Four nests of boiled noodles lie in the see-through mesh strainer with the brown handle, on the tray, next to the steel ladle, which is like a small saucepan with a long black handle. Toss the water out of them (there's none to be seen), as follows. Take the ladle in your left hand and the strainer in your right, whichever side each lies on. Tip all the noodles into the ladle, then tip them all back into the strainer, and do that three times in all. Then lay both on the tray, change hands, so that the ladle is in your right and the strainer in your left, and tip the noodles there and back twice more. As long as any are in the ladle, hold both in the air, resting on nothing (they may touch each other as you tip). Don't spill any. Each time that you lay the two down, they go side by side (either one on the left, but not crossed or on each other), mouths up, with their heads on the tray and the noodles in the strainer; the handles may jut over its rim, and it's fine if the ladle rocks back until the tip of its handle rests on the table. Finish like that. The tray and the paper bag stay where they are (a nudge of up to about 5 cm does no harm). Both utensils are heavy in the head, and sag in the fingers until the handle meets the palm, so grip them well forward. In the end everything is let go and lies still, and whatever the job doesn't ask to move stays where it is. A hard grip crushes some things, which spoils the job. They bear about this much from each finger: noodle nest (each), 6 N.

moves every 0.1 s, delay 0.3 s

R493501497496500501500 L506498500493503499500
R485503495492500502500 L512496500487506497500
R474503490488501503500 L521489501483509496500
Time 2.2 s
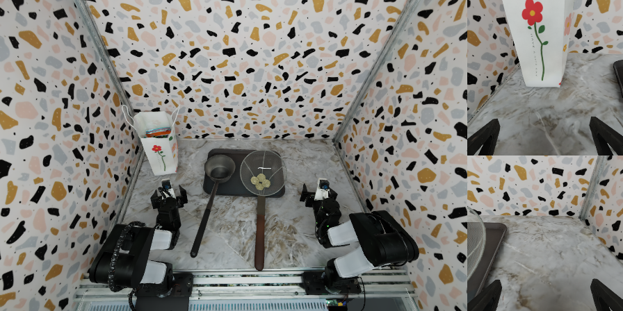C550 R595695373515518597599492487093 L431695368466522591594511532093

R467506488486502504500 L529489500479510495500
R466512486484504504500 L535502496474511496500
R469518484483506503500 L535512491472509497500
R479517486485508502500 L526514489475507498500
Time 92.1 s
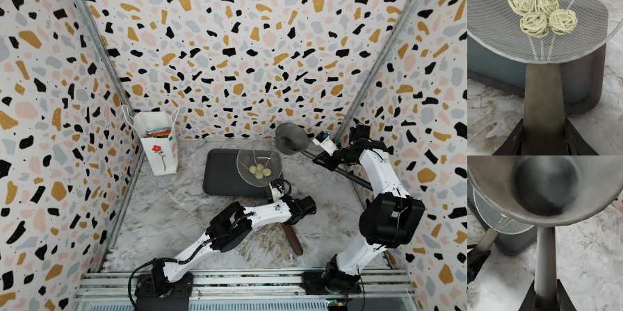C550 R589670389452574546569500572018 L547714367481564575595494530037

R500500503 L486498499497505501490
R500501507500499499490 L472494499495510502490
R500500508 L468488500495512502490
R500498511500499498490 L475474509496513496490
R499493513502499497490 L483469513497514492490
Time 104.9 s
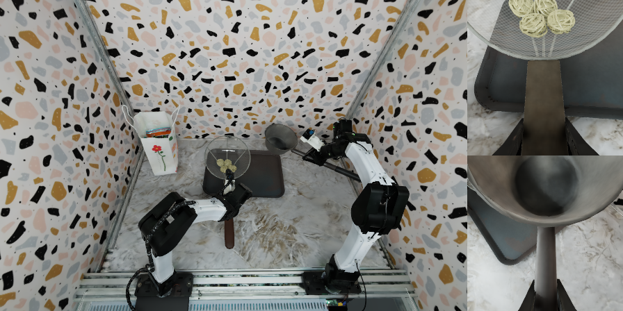C550 R579674397452578540564500577018 L494710373492566574600509503037

R508521511495504493490 L491480503490523500490
R509522510497503494490 L493473505492522498490
R509524511498503494490 L495466507495521496490
R508526510498502494490 L493460509496520495490
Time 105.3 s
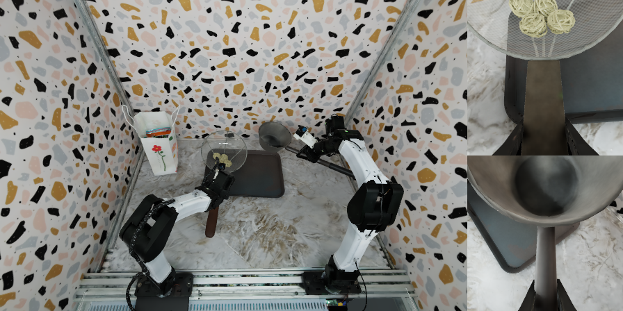C550 R574673398452579539563500577018 L483705378497572569598515488037

R508532510498502494490 L493455511497520495490
R509535509498502493490 L494454511497520495490
R509536509498502493490 L496454510497521495490
R506535509499501493490 L499453508497521496490
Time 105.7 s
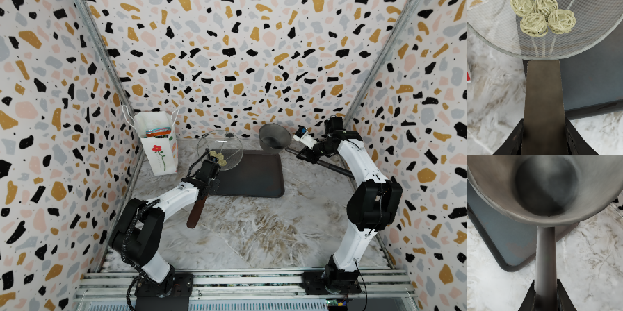C550 R575675399453580538564500577018 L474700380500577564596518478037

R503534509500501493490 L503451508497522496490
R501534509500500493490 L506452508497522496490
R495533507500500493490 L508454509497522496490
R490531506500500493490 L509460509495521497490
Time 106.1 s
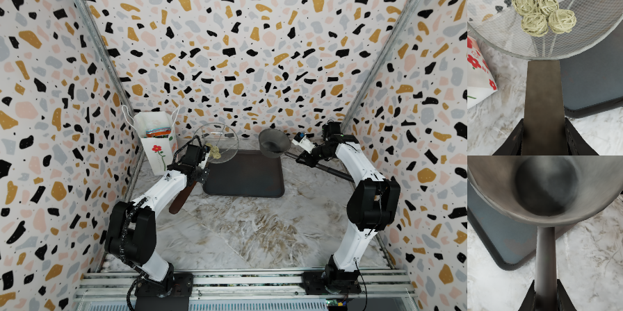C550 R575682398455582536564501577018 L464687386503580560592521466037

R488529505501500493490 L510469507493520497490
R484525503500501493490 L511470507493521498490
R482520502501502493490 L511468508493521499490
R488513504502503493490 L514475505494519497490
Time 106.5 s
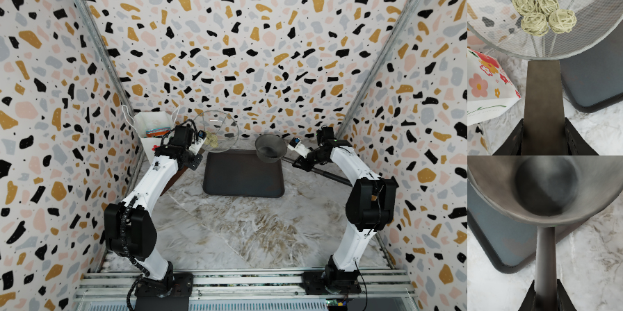C550 R572689397456583534562501578018 L459670392506580560585527456037

R485508502502503493490 L516477505496519497490
R483502500503504493490 L517479504496520498490
R477498496503504493490 L519481508497520500490
R472495492503503493490 L521482512498520501490
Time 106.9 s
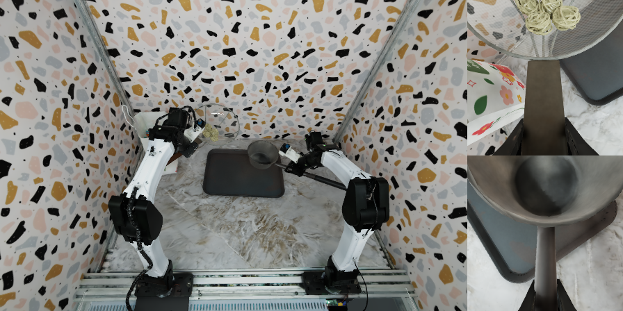C550 R564695394457585531560501580018 L455660397505582557577533446037

R473493492504503493490 L522491510499518501490
R479494495504504493490 L523498507499516500490
R486496498504506493490 L523504504498514499490
R493498502504506493490 L524503503499513497490
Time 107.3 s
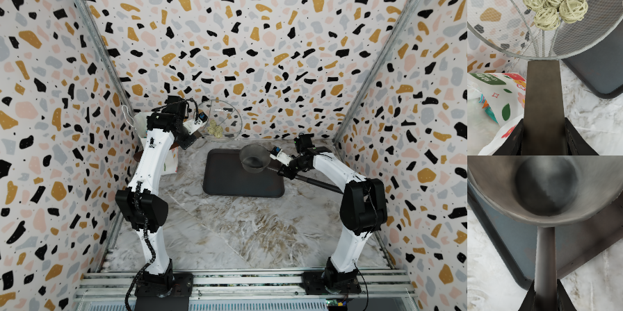C550 R554695389459586529558501581018 L455653402504582556566540436037

R497498503504506493490 L526500506501512496490
R498498505504506494490 L526499506502512495490
R499497505504505494490 L526498507502511494490
R499497505504505494490 L526498508502510493490
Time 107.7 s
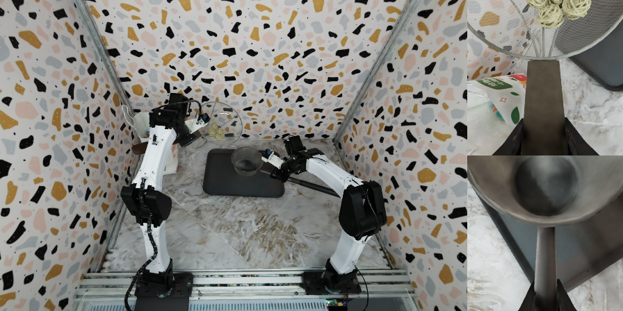C550 R546694385460587528557500582018 L454653403500584555557545431037

R500497505504505494490 L526498510503509492490
R500496505505504494490 L525498509503509492490
R500496505505504494490 L526497509503509492490
R502496506505504494490 L526497509503509491490
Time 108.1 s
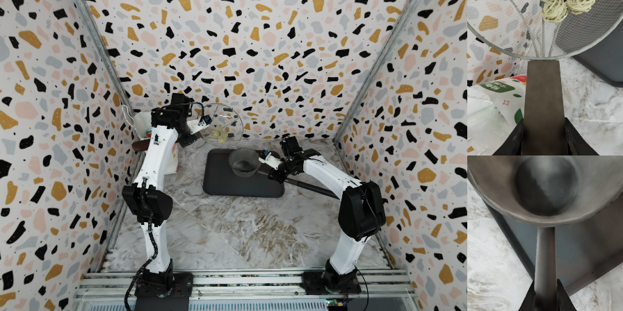C550 R543694383461588528558500582018 L454654404498583555551548429037

R505497507505504494490 L527497509503508490490
R507498509504505495490 L526497509503507489490
R508498509504505495490 L526496508503506489490
R508498509505505495490 L526496508503506488490
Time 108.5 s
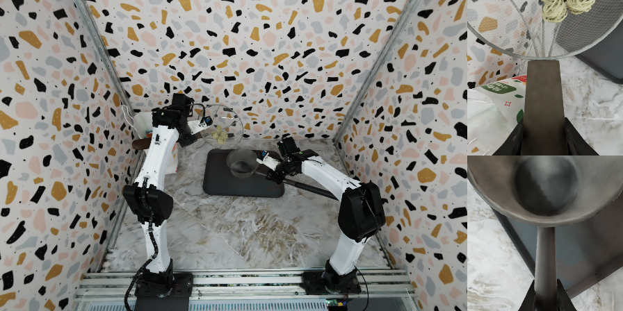C550 R541693382461588528557499582018 L454654404497583555547550427037

R508498510505504495490 L527496508503506488490
R507498509505504495490 L525496507503506488490
R504498508504503496490 L522496504502505489490
R502498507503502498490 L517497502501504491490
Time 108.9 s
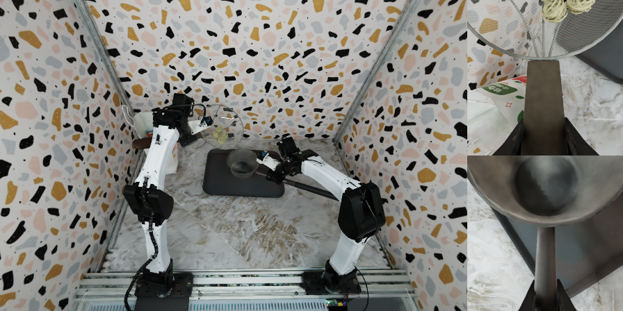C550 R542693382463588528558499581018 L455654405497583556546551427037

R500498505 L512498500500503493490
R499497504 L508499499499502495490
R498498503 L505500499499502497490
R498498502 L502501498
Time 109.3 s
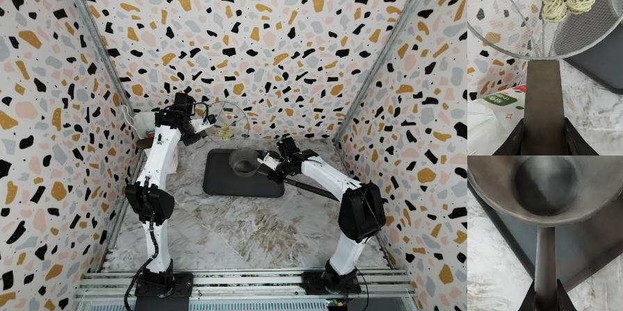C550 R543693383467589531560494580018 L459653407504581558547550427037

R499498502 L500502497
L499502498
L498503498
L498503498
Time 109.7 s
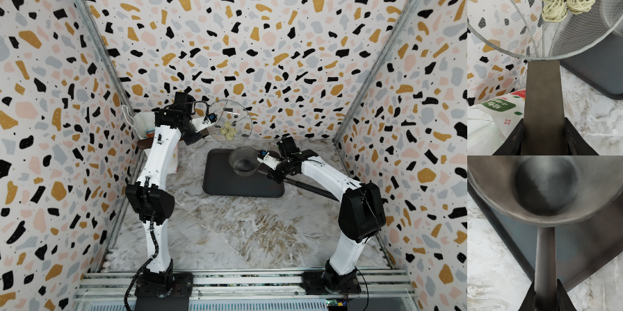C550 R543693384467589532561493579018 L461653407508581558548548426037

L498503498
L499502498
L499503498
L499502498
L499502498
L499502498
R500502499 L499502499
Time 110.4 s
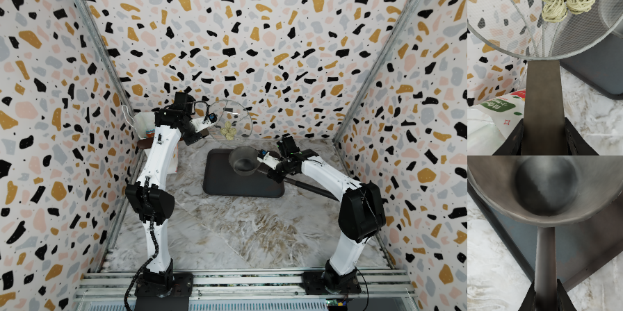C550 R543693384467588533561493579018 L461653407509581558548548426037

R500502499
R500502499
R500502499
R500502499
R500502499
R500502499 L501498497507499504490
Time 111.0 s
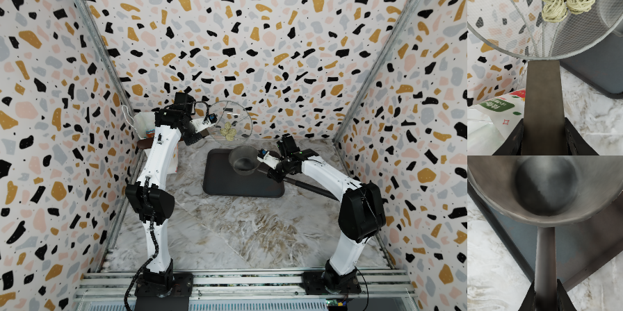C550 R543692384467588533561493579018 L461653407508582557547547426037

R500502499 L503496494513499508490
R500502499 L506488489520500512490
R500502499 L510466492530501512490
R498500503 L510453494535501512490
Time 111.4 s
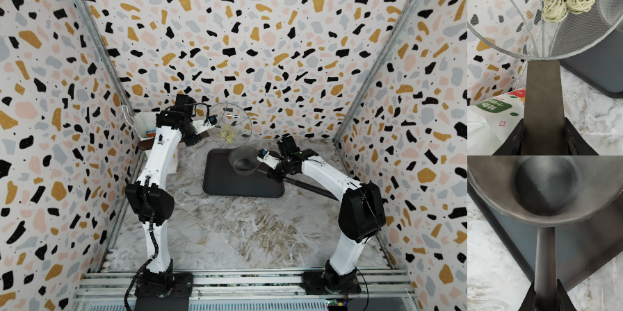C550 R543692384467588533561493579018 L461658406506583555546547425037

R498499504 L509453496536500512490
R499500503 L508457498535498512490
L507459499536497512490
R500502499 L507459497536496511490
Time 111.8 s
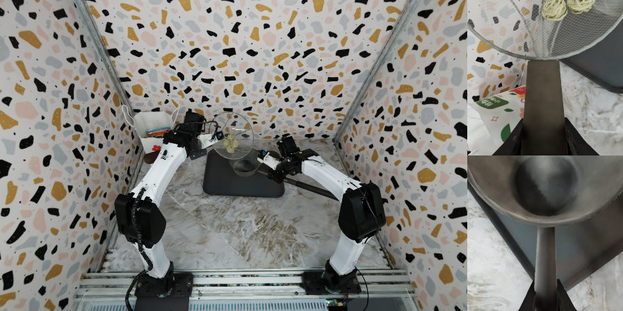C550 R543693384467589532560494579018 L465661398499575566535562430037

R500502498 L505458496535495510490
R501502499 L501457499530494506490
R501502499 L499456500528494504490
R501502499 L499456500527494502490
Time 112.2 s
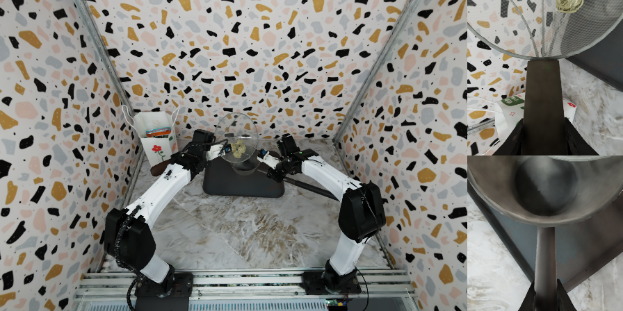C550 R543692384466588533560493579018 L471660392493558581521580444037

R500502499 L498459498526494501490
R501502499 L499461497524494500490
L498463499520494499490
L497467498520495501490
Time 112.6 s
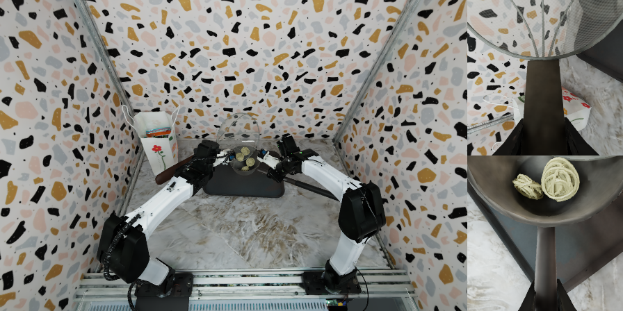C550 R543692384466588533561493579018 L473659390489544589511590458037

L496471496521495503490
L496476493522495504490
L496475495519495502490
L495471498516495499490
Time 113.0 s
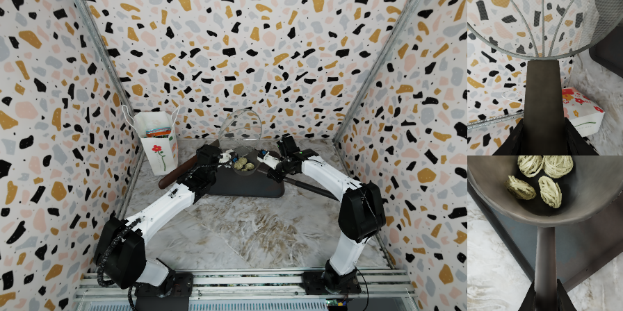C550 R543692384467588533561494579018 L475655389488531594508595470037

L493468500513495496490
L493471500511495495490
L493476499509495495490
L493478499508496496490
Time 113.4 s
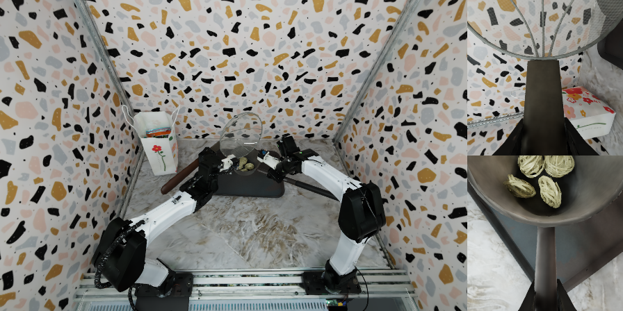C550 R543692384467588533561494579018 L476656388487522597500598478037

L494481499507496496490
L496486499505498497490
L498493500502499498490
hold
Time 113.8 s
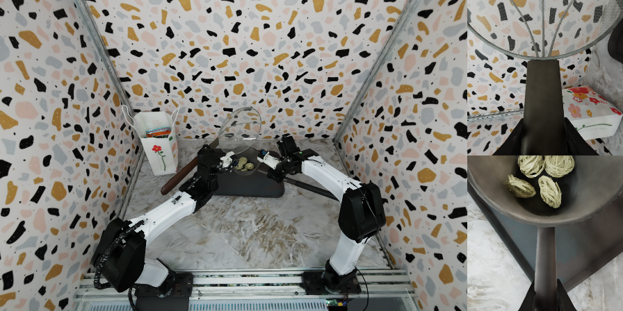C550 R543692384467588533560494579018 L475652388484516597503599484037

L501502501
L501502501
L502502501
L502502501
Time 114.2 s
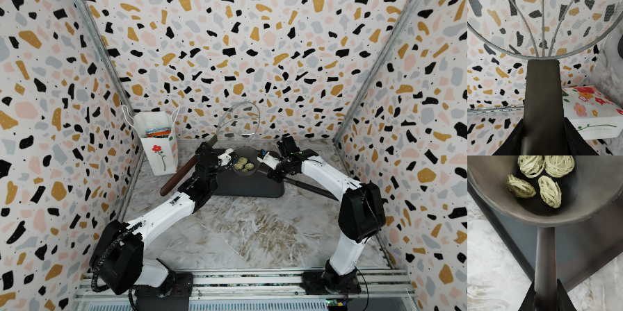C550 R543693384467589532560494579018 L474648388483512598505599488037

L502502500
L501502501
L501502501
hold
L502500501
L502499501
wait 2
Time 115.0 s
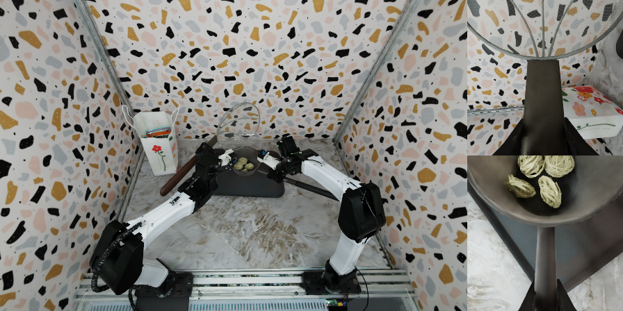C550 R543693384467589532560494579018 L474649387483513598505599487037

hold
hold
hold
R510499500501500499490 L492503500494499496490
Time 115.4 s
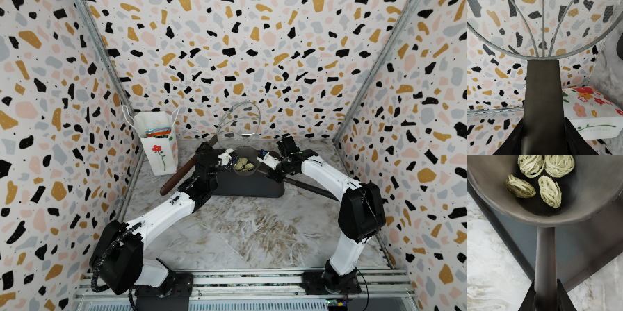C550 R543693384467589532560494579018 L474648388483513598505599488037

R520498500502500499490 L485504501489499492490
R533496499503499498490 L474506501484499489490
R543490500504500498490 L464508499482498487490
R534482500505499500490 L470509495485499490490
R531473500508498500490 L474513492484500489490
R530470499508496500490 L477517491482501488490
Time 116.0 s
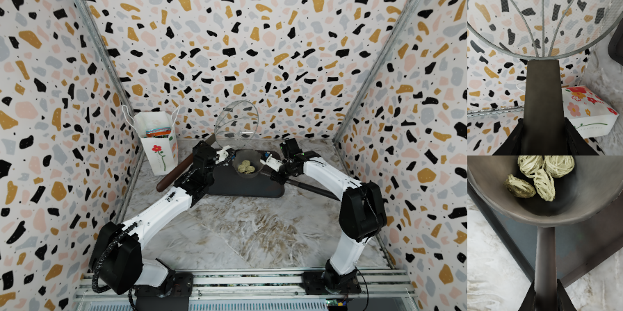C550 R549697384469590531561494579018 L470649390484523596513597479037

R531466500509495499490 L476523490480501486490
R533463502509495498490 L474528487479499485490
R529456505510496496490 L481538483478500485490
R523448509511495495490 L489544481477501485490
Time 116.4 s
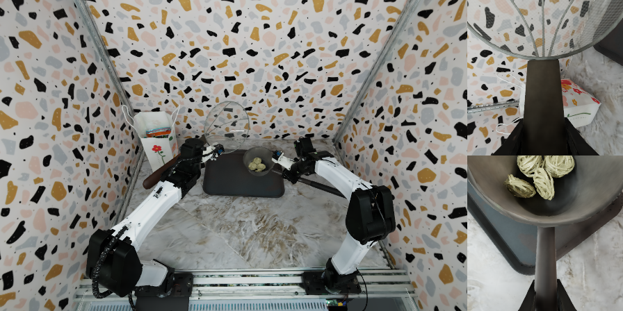C550 R561694386472589535561488578018 L460652389486540591524590464037

R512451508510496497490 L496535484482502489490
R505445511512496496490 L503538485482501488490
R501445510513497494490 L507543486481501487490
R501454505510498494490 L506536489485500490490
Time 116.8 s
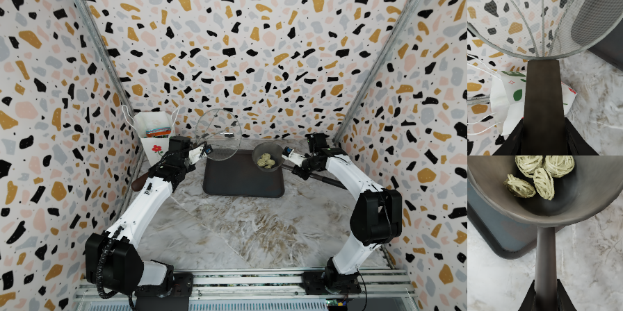C550 R572688389475588540559481579018 L453660386490558581538577449037

R498453508512499493490 L511539488483500490490
R492451509514499492490 L517541486482500489490
R492455507513499493490 L516537487484500491490
R488457512517499491490 L524533485482500490490
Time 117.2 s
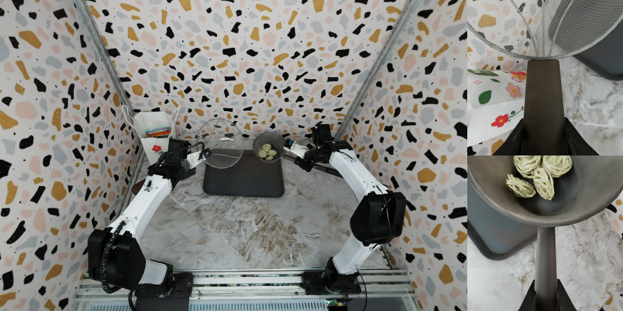C550 R572678394477585548555471578018 L454669383498569572547565440037

R486460515520499489490 L533526484480500489490
R482463518525500487490 L543519484479500488490
R478464521529500487490 L547515484479500488490
R486467518525501490490 L533515482482500491490
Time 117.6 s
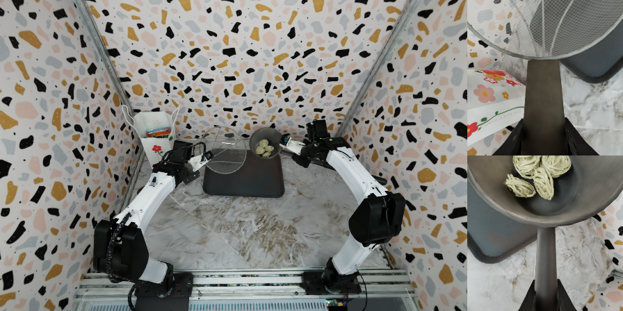C550 R568672396482583553548460578018 L459677381503578562554551433037

R486467518526501490490 L534511482483502490490
R485467520529502489490 L536507482483503488490
R487468519533503488490 L528506486482502489490
R491468516534504487490 L520507487482502489490
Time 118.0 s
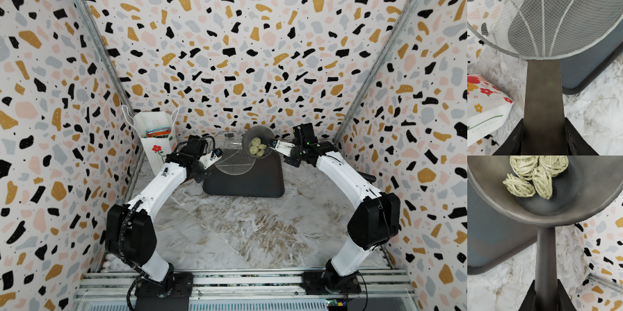C550 R560671399488576564537443573018 L470680380510586551560535429037

R498466511536505488490 L510508486484502491490
R504461509538507489490 L504510485485502494490
R508457505540508490490 L501509486488502496490
R509456504541509491490 L501506488491502497490
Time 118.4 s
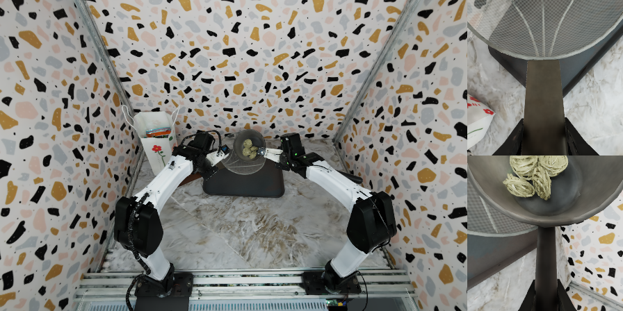C550 R551676400491565576522427565018 L479679380520589541563520425037

R510455502542510491490 L502504489494503497490
R510455500540511492490 L502504490495504498490
R513453502534512496490 L502503491495504498490
R514453502530513498490 L502503492496504498490
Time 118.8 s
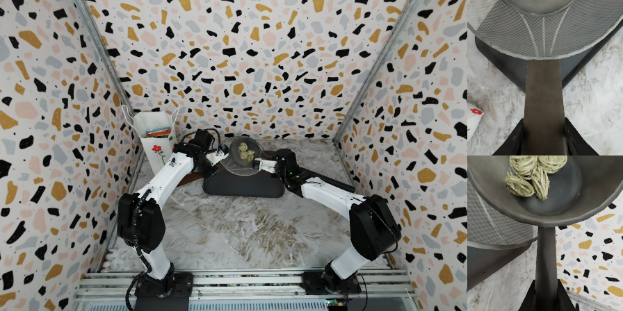C550 R548679398493549587509413549018 L479681379522591535565513425037

R513456502528512501490 L501503492496504499490
R511460500527511502490 L499505493497503500490
R508465498525510503490 L497505494497502501490
R505465497527508502490 L497504496
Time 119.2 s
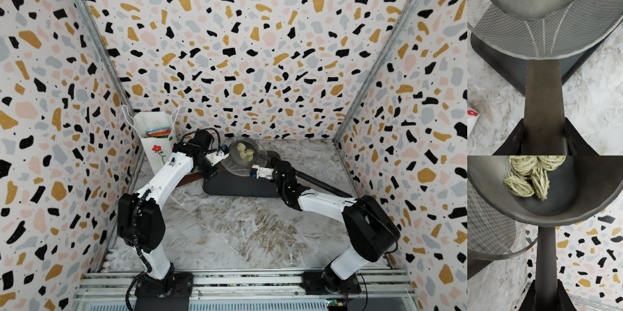C550 R546678396494529596496404528018 L480680378524591533565510424037

R505464496529508501490 L498504496
R507463496528508502490 L500503498
R510463497523508505490 L501502500
R511463497518508508490 L501501501
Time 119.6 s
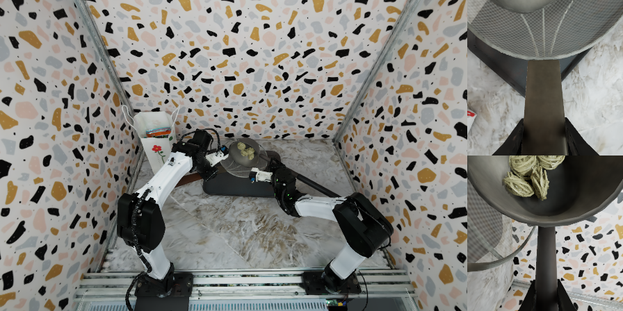C550 R546677395496512599487402512018 L480681376525592530563508423037

R512464498514508510490 L501501501
R511467498513507511490 L501501501
R510472498511506511490 L501501502
R509475498509506510490 L501501502
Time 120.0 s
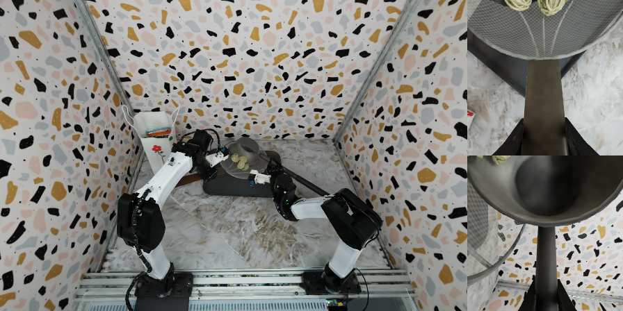C550 R546676394497501600481402500018 L480681376525592529563507422037

R508478498508505509490 L501501502
R506483498506504508490 L501501502
R503486499505502507490 L500501502
R501491499503501505490 L500501502
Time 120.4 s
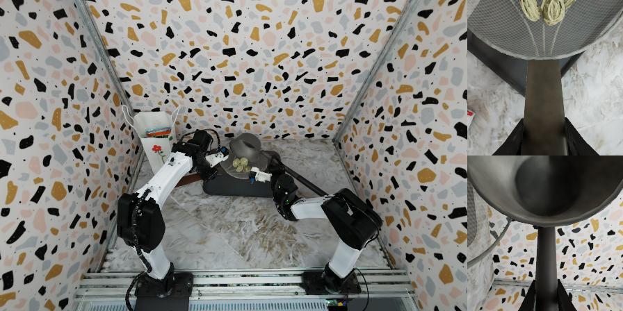C550 R547672394500495600484401495018 L479681376525592529563507422037

R499494500
R498497501
R498498501
R498498501
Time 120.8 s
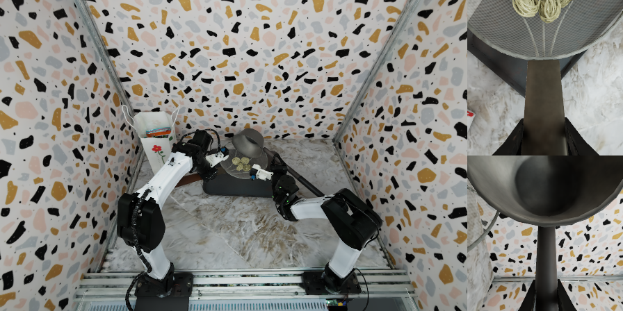C550 R549669394504490599490401491018 L480681376525592530563508422037

R498498501
R499498501
R499498501
hold
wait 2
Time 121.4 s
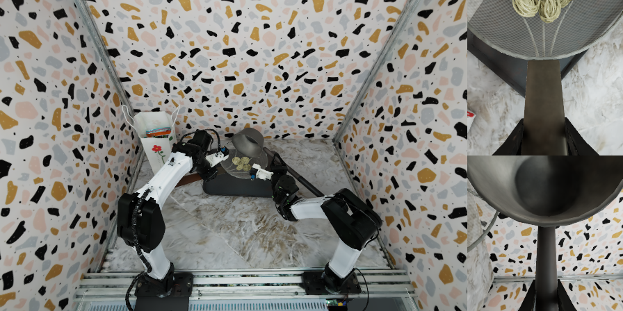C550 R548668394504490599490401490018 L480681376525592530563508422037

hold
hold
hold
hold
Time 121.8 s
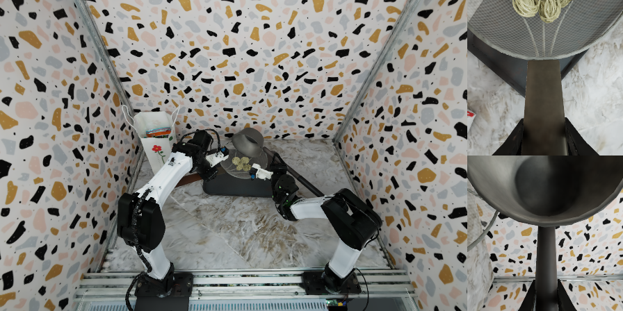C550 R548668394504490599490401491018 L480681376525592530563508423037

hold
hold
hold
R509499503494500504490 L489501500
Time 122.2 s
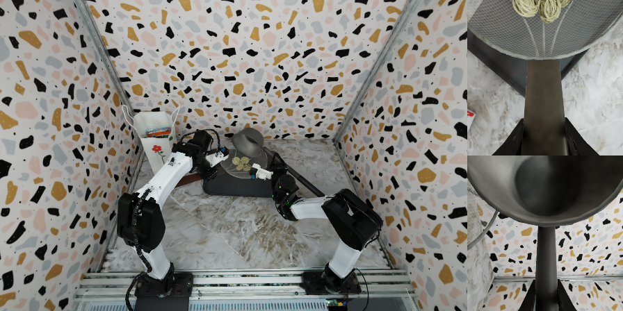C550 R548668394504490599490401491018 L480681376525592530563508423037

R517498506487500508490 L478503500501500501490
R526496510483500512490 L465504500
R534496513481501514490 L457500501502502500490
R528506512482501511490 L465492501504503499490
R525518509478500510490 L468486501506505498490
R522526507474498510490 L469484499507507498490
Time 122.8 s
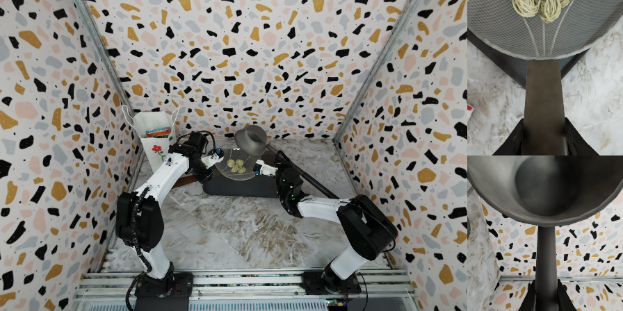C550 R553663395505499600498400499018 L472686376522594527565507424037

R514527504478497507490 L479483497506507497490
R512529499478497510490 L479476501507507498490
R512531496477498513490 L481471504507507498490
R511537494476499515490 L482459508507507498490
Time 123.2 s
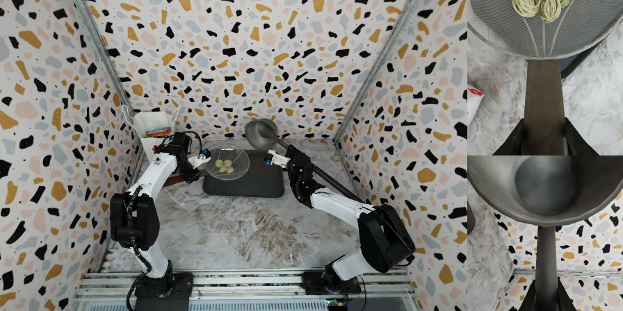C550 R564661399507515599510401514018 L459688378520594528566508425037

R510540491476500515490 L482449513508506498490
R506535491481500512490 L490457511506506498490
R501538490480500512490 L496463509503507498490
R498539491479500514490 L499468505499507499490
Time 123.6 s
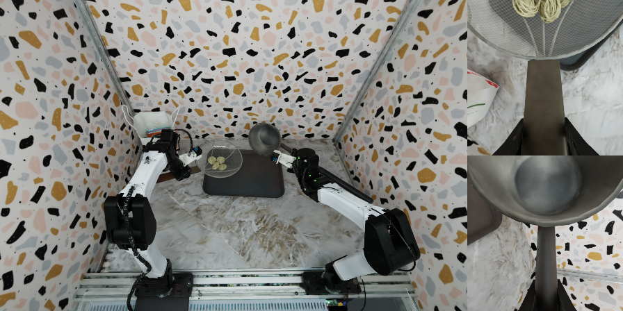C550 R568668399504534594521408533018 L450682381519592533564513425037

R497531494483500511490 L501476501498506499490
R492537494481501512490 L505469502501505499490
R486548493478501513490 L508463502502505500490
R487546494480500510490 L508469502501504499490
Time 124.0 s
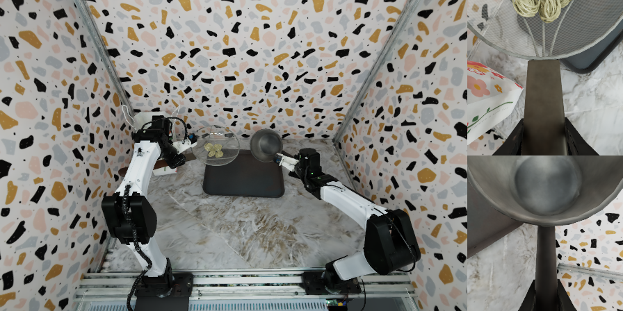C550 R570676396500550587532418547018 L447670387519590539562520424037

R481550490477500510490 L512469505503504500490
R474549488475500511490 L517472503502504502490
R465542487473500514490 L522476509504505503490
R458537483472500515490 L523479515506505504490
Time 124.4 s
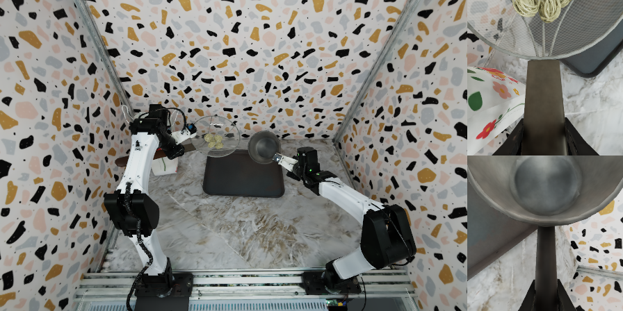C550 R567682395495560580542429556018 L447661392519588543560524424037

R455529476471499515490 L520488518508504504490
R455524471470500515490 L518492524509503505490
R462523469469500514490 L516494526512503506490
R469525469468500513490 L516491529516503507490
